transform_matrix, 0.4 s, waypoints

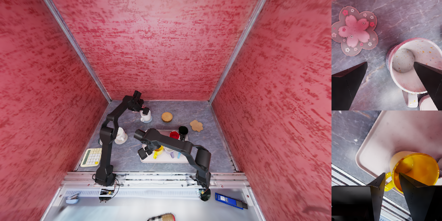R 166 20 100, 6 5 -100, 60 -80 0, 25. L 512 161 89, 31 -12 -94, -34 -94 1, 86. Camera -52 -60 795, 64 -1 -77, 0 -100 1
right matrix: 0.798 0.600 0.059 0.166 0.598 -0.800 0.048 0.020 0.077 -0.003 -0.997 0.100; gripper: 0.025
left matrix: 0.889 -0.341 0.306 0.512 -0.319 -0.940 -0.120 0.161 0.329 0.009 -0.944 0.089; gripper: 0.086

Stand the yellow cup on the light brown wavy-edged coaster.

right matrix: 0.802 0.595 0.058 0.167 0.593 -0.804 0.047 0.021 0.074 -0.003 -0.997 0.081; gripper: 0.026
left matrix: 0.923 -0.216 0.318 0.478 -0.197 -0.976 -0.091 0.206 0.330 0.022 -0.944 0.136
